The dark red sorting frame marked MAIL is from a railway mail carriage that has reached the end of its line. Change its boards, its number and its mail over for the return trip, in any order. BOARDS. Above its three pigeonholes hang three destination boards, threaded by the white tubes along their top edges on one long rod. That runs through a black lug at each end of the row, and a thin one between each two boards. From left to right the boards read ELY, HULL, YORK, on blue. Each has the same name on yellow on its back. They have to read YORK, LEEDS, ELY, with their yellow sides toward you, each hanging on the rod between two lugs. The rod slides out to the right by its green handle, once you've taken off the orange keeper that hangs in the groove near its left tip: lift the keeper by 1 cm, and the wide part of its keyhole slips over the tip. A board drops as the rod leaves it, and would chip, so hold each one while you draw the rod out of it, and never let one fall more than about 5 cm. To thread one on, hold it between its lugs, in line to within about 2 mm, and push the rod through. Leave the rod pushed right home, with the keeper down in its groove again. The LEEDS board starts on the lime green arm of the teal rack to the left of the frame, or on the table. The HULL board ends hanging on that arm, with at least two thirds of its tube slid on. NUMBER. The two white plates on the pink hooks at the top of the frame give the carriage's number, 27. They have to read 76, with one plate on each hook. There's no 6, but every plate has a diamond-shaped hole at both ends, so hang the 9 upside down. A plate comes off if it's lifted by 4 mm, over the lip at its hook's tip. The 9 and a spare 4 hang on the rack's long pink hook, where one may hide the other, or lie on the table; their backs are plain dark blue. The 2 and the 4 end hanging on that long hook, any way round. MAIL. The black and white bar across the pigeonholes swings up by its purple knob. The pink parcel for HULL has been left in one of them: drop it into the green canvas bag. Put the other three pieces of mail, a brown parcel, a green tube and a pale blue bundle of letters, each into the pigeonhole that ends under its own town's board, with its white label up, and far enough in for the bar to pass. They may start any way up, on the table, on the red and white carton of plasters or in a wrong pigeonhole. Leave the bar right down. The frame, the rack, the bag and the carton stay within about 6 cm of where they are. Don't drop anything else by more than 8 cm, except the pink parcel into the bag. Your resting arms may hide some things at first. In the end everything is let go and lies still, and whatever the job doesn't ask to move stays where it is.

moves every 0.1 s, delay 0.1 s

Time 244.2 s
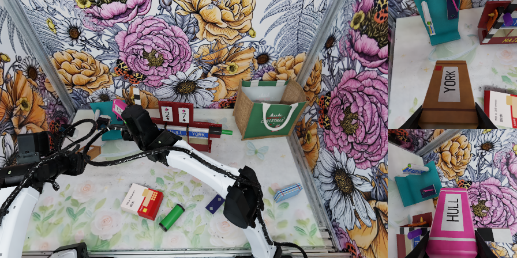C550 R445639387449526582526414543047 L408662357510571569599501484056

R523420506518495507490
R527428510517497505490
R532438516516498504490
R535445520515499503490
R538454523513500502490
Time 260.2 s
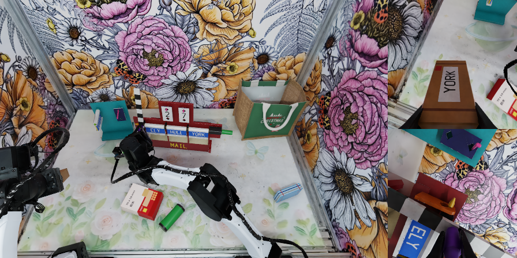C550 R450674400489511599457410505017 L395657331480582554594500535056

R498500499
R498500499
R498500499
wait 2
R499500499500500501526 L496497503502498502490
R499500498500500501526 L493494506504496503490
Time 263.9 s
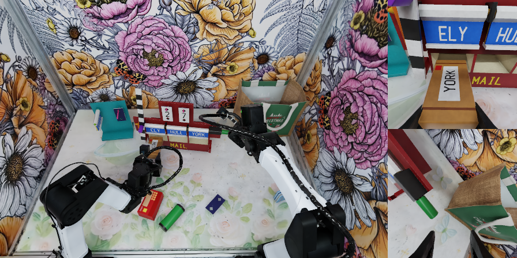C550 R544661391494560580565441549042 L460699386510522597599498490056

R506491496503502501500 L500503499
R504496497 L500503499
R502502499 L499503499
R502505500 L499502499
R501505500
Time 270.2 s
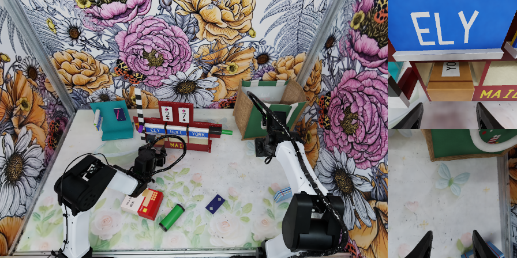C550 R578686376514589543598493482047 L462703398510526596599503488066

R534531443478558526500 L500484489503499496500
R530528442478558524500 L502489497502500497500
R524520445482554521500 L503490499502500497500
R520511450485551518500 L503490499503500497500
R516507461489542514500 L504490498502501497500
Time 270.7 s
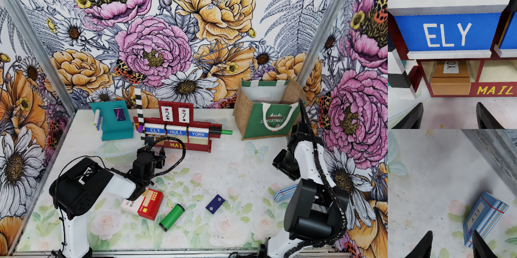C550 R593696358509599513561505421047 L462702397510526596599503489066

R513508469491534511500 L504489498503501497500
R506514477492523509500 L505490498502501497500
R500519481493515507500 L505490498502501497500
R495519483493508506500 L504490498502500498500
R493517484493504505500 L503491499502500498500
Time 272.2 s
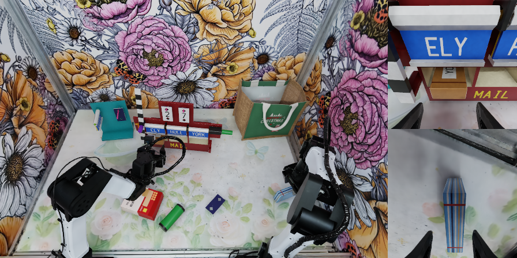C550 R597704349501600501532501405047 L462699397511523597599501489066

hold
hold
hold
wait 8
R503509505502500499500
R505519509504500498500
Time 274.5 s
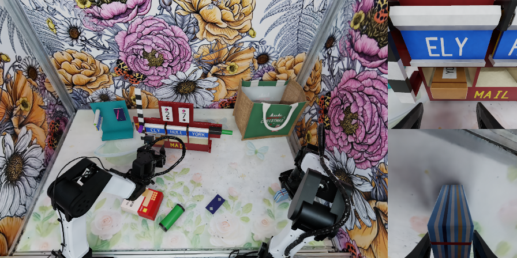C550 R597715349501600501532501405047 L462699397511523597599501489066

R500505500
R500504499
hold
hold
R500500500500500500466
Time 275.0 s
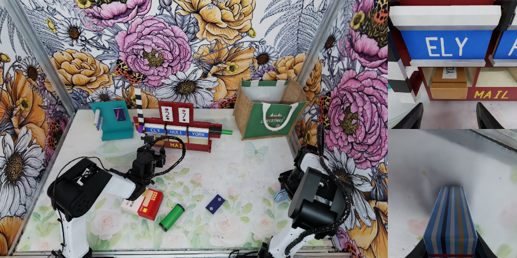C550 R597716348500600500532500405047 L462699397511523597599501489066

R500500500500500500465
R500500500500500500481
R500500500500500500490
R500500500500500500490
R500500500500500500490
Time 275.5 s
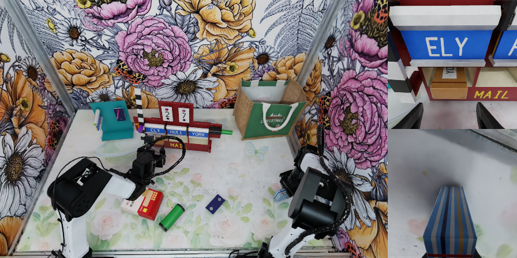C550 R597716348500600501532500405023 L462699397511523597599501489066

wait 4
R496487495499500502490 L499507492495497498514
R492474490497500503490 L498513485490493496514
R486460500502496504490 L509501470490492490509
R483448514509492503490 L518483459492492485500
R468454526516484506490 L523463448496492479500
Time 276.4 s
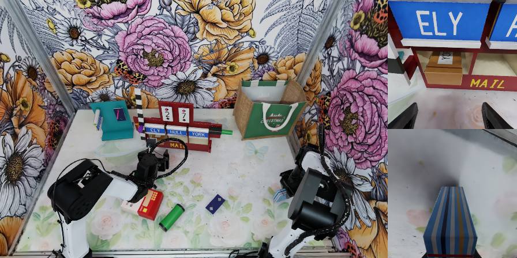C550 R595709348497600501533502406023 L467701389509531595600494492080

R451466530519478510490 L522456444498492477500
R432478526519472515490 L514459441498491476500
R422482524520469518490 L508464441498490476500
R416482518520468519490 L505472442498490476500
R415479516521468520490 L504476443498490475500
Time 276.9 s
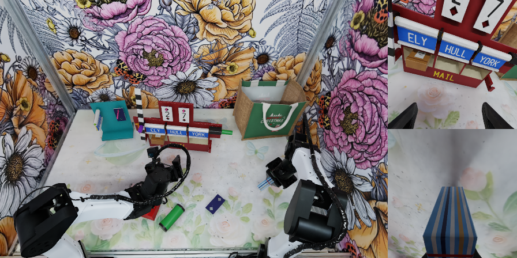C550 R571702356478596516559526423023 L482680365518525595592462493080

R416476513521470520490 L508489446498491476500
R417474511521472520490 L513498449499492478500
R417476509518474520490 L521506452500494479500
R417478509515477520490 L527510455501495479500
R419478509512479519490 L525515461501497483500
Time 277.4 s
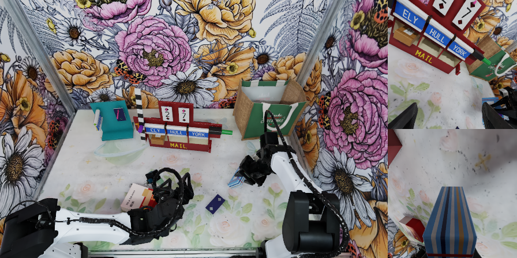C550 R543698358453586519572550451023 L492678344524522595580440494080

R421479508510481518490 L522513466501498485500
R425481505507483516490 L513509485501497489500
R428480504506484515490 L509508500501497492500
R440478504506487513490 L504505512501496495500
R450477504505490511490 L500503518501495497500
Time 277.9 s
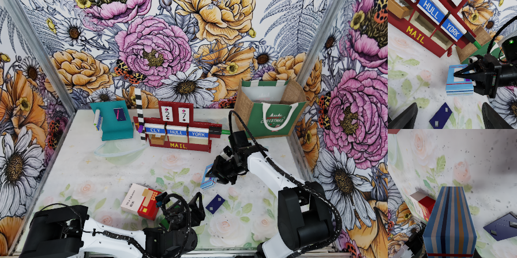C550 R515696356436576508572563473023 L501686332529519594572432492080

R466480504505494509490 L498500517501495499500
R475482504504496507490 L499498512501497500500
R483485505504497506490 L499498507
R487486506504498505490 L499499505
R489486506504498505490 L499500505
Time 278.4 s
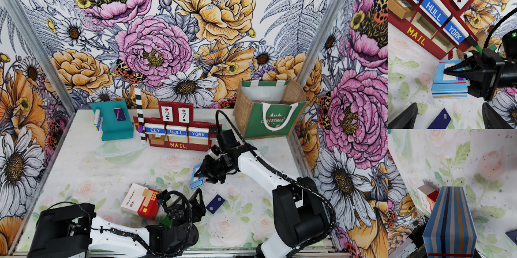C550 R506694355432573504571567478023 L501686335526518595571429494080

R490485506504498505490 L498500505
R490485506504498505490 L499500505
R490486506504498505490 L499500503
R492488505504498504490
R495493503502499503490
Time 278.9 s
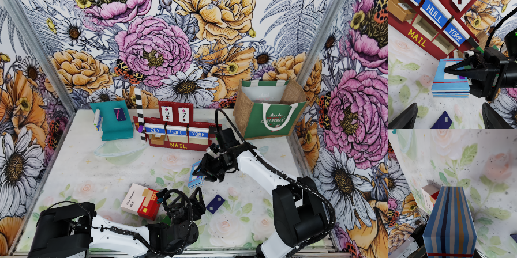C550 R504692356430571505569570480023 L501686337525517595572430494080

R498496501
R499498500
hold
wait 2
L506502509500500499500
L511503518501500498500
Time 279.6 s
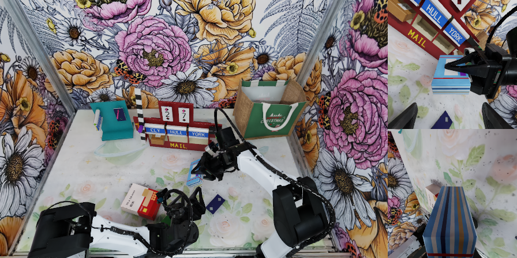C550 R503691357428570506568571481024 L501686337524517595572431494080

L512504524
L511503523
L508500519501501499500
L507500517
L505499510
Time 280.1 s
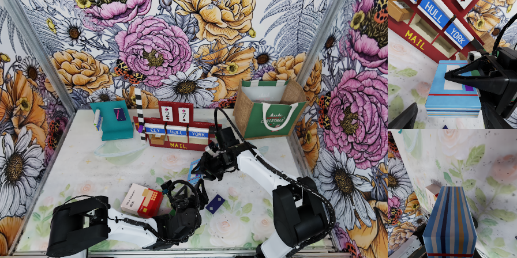C550 R503691357428570506568571481024 L503689346522517596572431496080

L504500504
L504498500
L504498499
L503499499
L503499499
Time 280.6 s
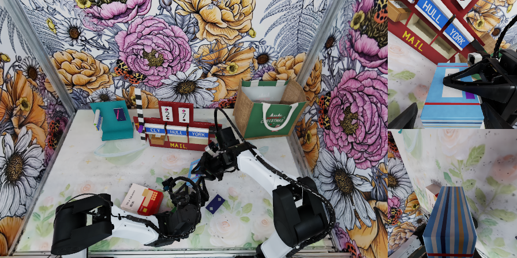C550 R503691357428570506568571481024 L504689348523517596572431495080

L502499499
hold
hold
L501500499500500500469
L500500499500500500469
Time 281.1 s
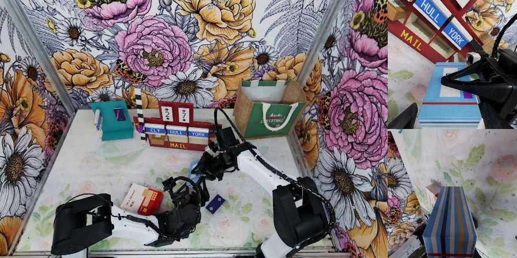C550 R503691357428570506568571481024 L504688348524516596571430494066

L500500499500500500483
L500501499500500501490
L500501499500500501490
L500501499500500500490
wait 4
R501500500500500499519 L500501498
R501500499500500499519 L501500497
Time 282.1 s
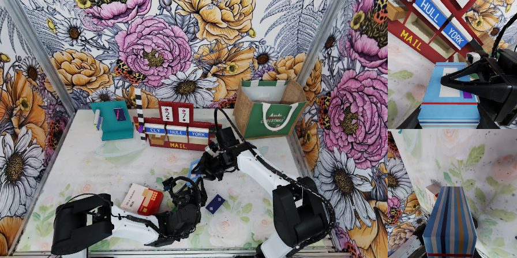C550 R503691357428570506568571481028 L504689348524516596571430494059

R505501496498499499514 L500501497500500501490
R510504491496499498500 L499500496500499501490
R518495488497498497500 L495497492501499506490
R524485486499497497500 L492495487503499512490
R532478499507497496500 L493491499507499521490
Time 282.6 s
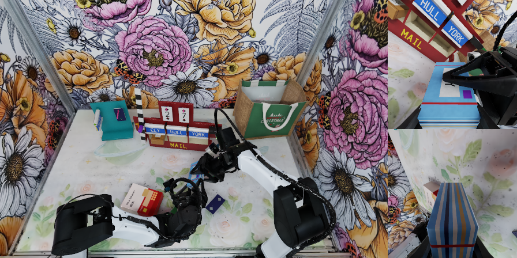C550 R506689355430571503569569481041 L505690346524517596575434493059

R535478510513497494500 L494487512511499529490
R545479515521498490500 L498490530513499536490
R554477517527499486500 L503496544513500540490
R552481511525501486500 L504509552511499538490
R544485507521501487500 L504518553509500535490
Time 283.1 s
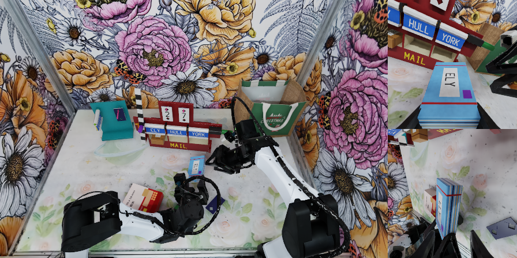C550 R522677361436573525575566498042 L505690357516514598595471488059

R528496503512500490500 L504524547507501528490
R518505501506499493500 L504527543505502522490
R511511499501499495500 L503518538503502513490
R508511498499500497500 L504508536503501506490
R507511498498500497500 L503496529
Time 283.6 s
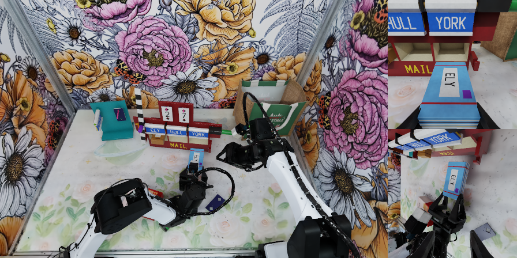C550 R528673362441573534579561507042 L505703373511515598599501489059

R506511498498500498500 L504491522503501498490
R506510498498500498500 L502492512502501497490
R505510497497501498500 L502494507501501497490
R503507498 L501496504
R501504499 L500496504
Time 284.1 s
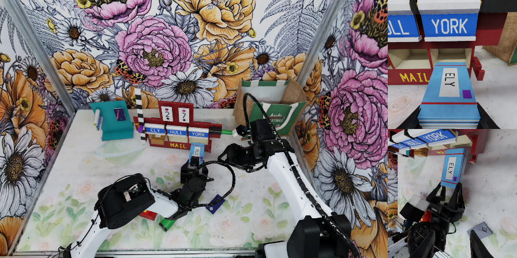C550 R529675362442575533580559506042 L506703379511513598599502488059

R500502500 L500496504
R500502500 L500496504
L500496503
L500497502
L500498501
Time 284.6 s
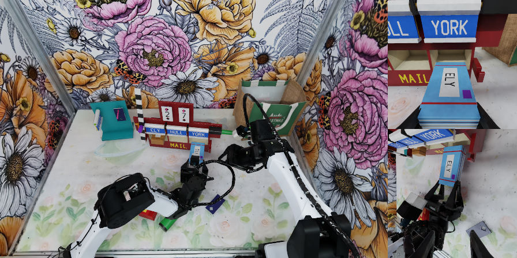C550 R529675362443575533581559506042 L506702379512513598599501488059

hold
hold
hold
hold
hold
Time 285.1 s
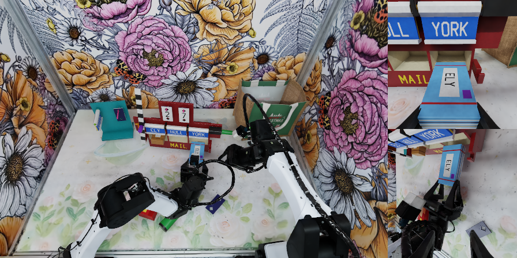C550 R529676362443575533581559506042 L506702380512513598599500488059

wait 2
L501500503
L501500506
L501500508
L500503509
L500505506
L501505503
L501506500
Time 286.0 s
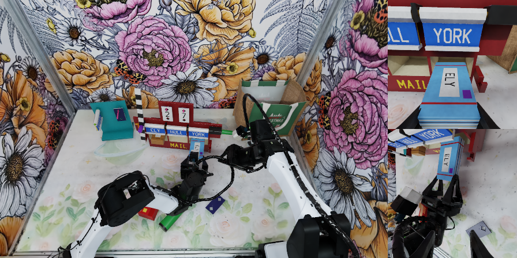C550 R529676362443575533581559506042 L506700383511511599599498489059

L501505499499501503490
L501506499499500503490
L501506499499500503490
L500505499
L500504498
L501502498
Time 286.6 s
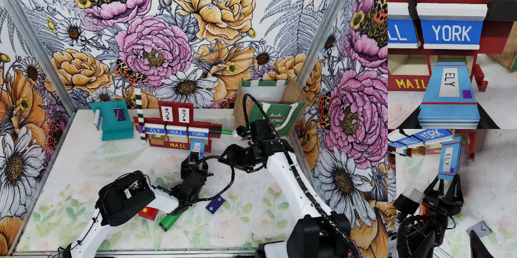C550 R529676362443575533581559505042 L506701383511512599599499489059

L501501499
L501501499
hold
hold
hold
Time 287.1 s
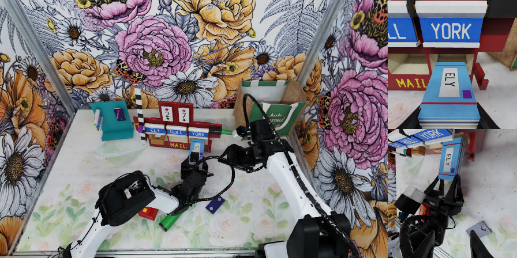C550 R529676362443575533581559505042 L506702383511513599599500489059

L503503504500502501490
L505506508499503502490
L506506519498503502490
L504504529
L501501538
